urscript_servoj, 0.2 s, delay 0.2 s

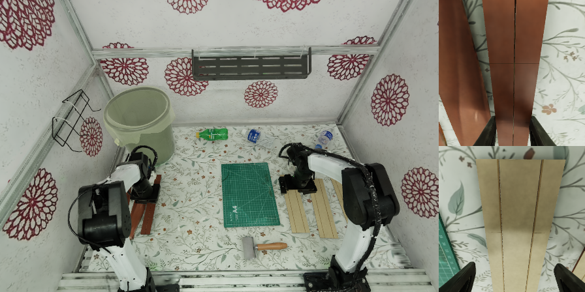R joints 8 109 69 -50 -1 12, 331 -256 28, 2 0 -100, -6 -100 0, 88. L joints 5 108 68 -48 0 9, 335 332 30, 3 0 -100, -9 -100 0, 35. Camera -104 68 878, 64 -3 -77, -7 -100 -2
servoj([0.1425, 1.9070, 1.2056, -0.8763, -0.0102, 0.2066]) # right
rq_move(17) # right
servoj([0.0853, 1.8932, 1.1913, -0.8439, 0.0007, 0.1624]) # left
rq_move(159) # left

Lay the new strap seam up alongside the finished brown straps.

servoj([0.1444, 1.9361, 1.1653, -0.8220, -0.0080, 0.2159]) # right
rq_move(15) # right
servoj([0.0871, 1.9319, 1.1846, -0.8183, 0.0017, 0.1625]) # left
rq_move(175) # left
